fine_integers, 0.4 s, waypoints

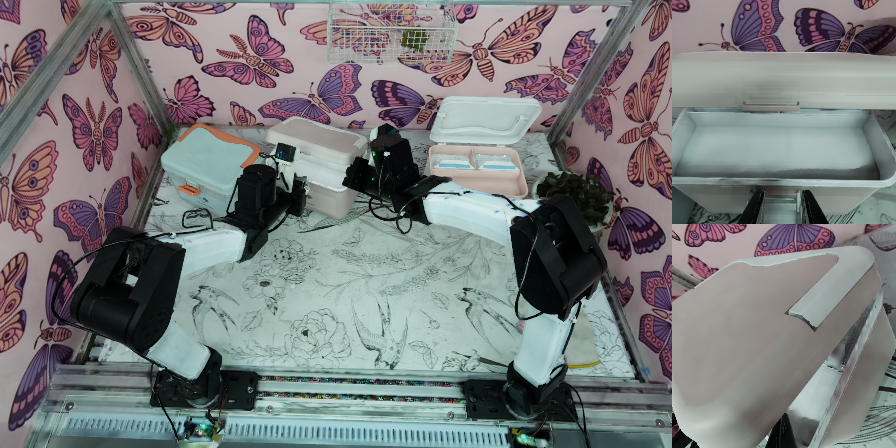R 437 31 171, 69 53 -50, 15 -78 -61, 0. L 418 146 162, 87 -34 -36, -36 -93 0, 21. Camera -161 37 842, 56 3 -83, 4 -100 -1
43653,3142,17125,-22612,1421,-9872,0,41757,14602,16242,23921,-4492,16414,2060

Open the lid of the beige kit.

43652,3141,17124,-22622,1446,-9885,0,44873,14285,15298,23898,-4587,16301,2026
